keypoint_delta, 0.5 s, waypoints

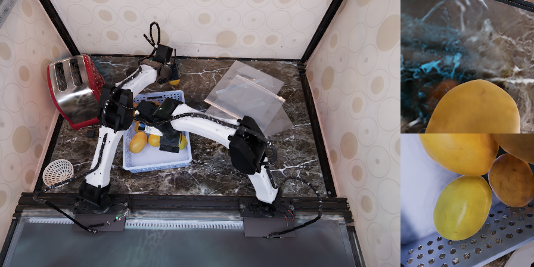R -82 812 418, 6 96 29, 15 -30 94, 93. L -116 893 775, 21 80 56, 95 -30 6, 56. Camera 940, 1 89 46, 100 -2 0

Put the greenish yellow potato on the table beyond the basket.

R505555510499502496501498504 L495484490522493501482507499
